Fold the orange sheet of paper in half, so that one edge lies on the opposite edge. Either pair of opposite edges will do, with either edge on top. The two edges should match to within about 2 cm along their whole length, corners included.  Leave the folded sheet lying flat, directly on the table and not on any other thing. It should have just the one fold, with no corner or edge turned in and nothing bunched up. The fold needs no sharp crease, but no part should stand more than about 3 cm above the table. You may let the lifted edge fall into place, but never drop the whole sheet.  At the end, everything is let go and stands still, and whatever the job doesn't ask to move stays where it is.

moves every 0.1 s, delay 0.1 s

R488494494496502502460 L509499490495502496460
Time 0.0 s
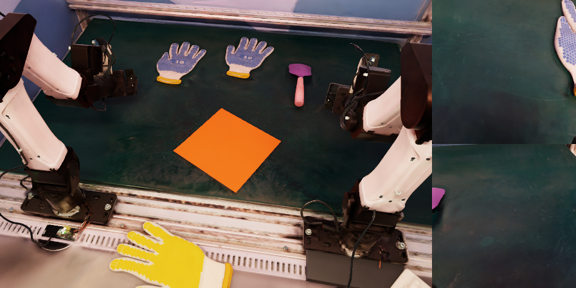C551 R590647412525547585596499472098 L429651434509555583599488497099

R475488488492504504460 L519498480491504493460
R474484488492505505460 L520496478490505492460
R476481487491508505478 L525495475489506490460
R477486483487511506488 L527499471485506489460
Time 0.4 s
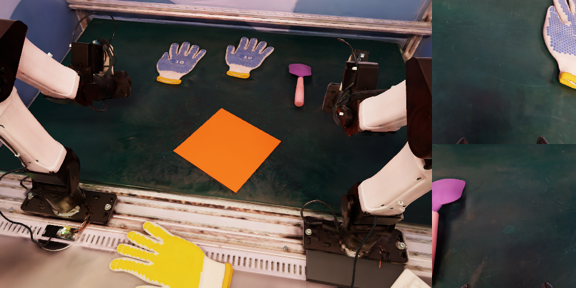C551 R580642409522553582596501473040 L433650428515561578598482495031

R480492482487510505500 L525500474486506490470
R478492479487511505500 L527497474486506489485
R478493476486513505500 L528496473486506488500
R480492479488511504500 L526496476488506490500
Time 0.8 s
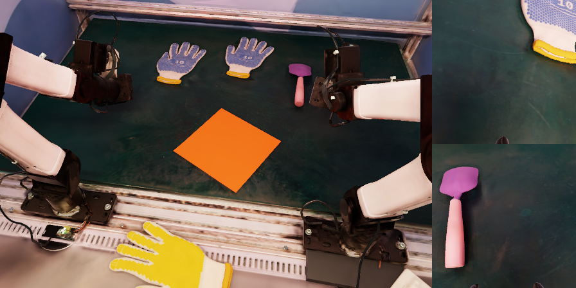C551 R569640405522565573595503469039 L440651420525569568596472493000

R479489479488512505500 L527495474487506489500
R479490476487513505500 L528495472486506488500
R481491479489512504500 L526494475487506489500
R479495477488512503500 L527494474487506488500
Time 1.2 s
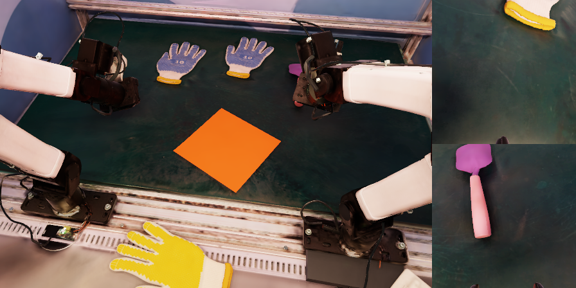C551 R558636400520573565593506464039 L448651412536574557592462491000

R479500474485513503500 L528494472486506488500
R481499477487511502500 L526494475488506489500
R480497478488512502500 L528493473487506488500
R478497475487512503500 L529493472486507488500
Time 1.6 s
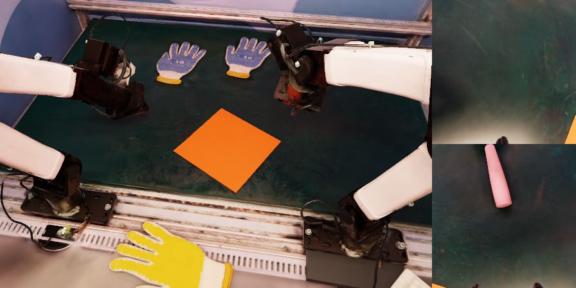C551 R549636395520582554590506457039 L455652404545577545588453492000

R480498478488510502500 L527493475488506489500
R478498477488510502500 L528494474487506488500
R476500474486511503500 L529494472486506487500
R477500477487509503500 L526495475488506488500
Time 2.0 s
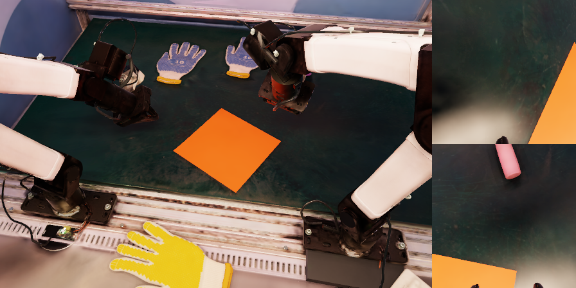C551 R538635390520588543587505451039 L462652397555577532582443494000

R476500476487509503500 L526497473486506488500
R478501475486509503500 L525500472486506489500
R477500476487508503500 L524502471486506490500
R487501481490507501500 L517502478489504492500
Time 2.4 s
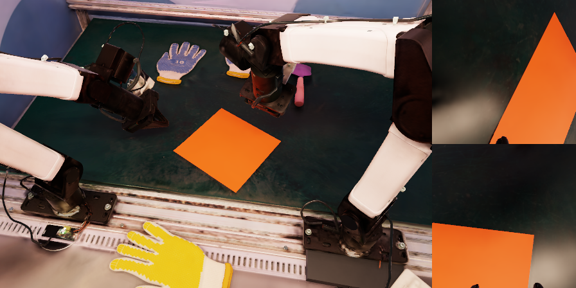C551 R528636386516593533584505445039 L470651390564574520576435496000

R492500482491506500500 L514502482491503493500
R493500484491506499500 L513502484492503493500
R491499486492505499500 L514503483492504493500
R492499487493504499500 L512503484492504494500
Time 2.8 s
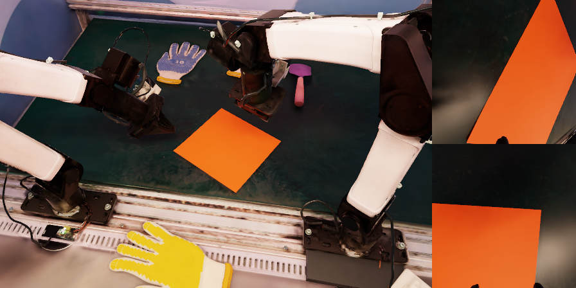C551 R523636383515595526581504441039 L473652386568572514573431499000

R496499487493503499500 L511502486493504495500
R497499488494503498500 L510501487494503495500
R497499489494503498500 L509502488495503495500
R496499489494502498500 L508502488495503495500
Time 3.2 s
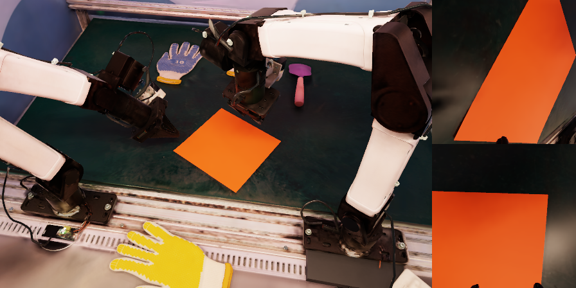C551 R520636381513597523580504439039 L475653383571570510570429501000

R497499490494502498500 L508502488495503496500
R500499491495502497500 L507501490496503496500
R503499492496501497500 L505501492497503497500
R505499493497501496500 L503501493497502498500
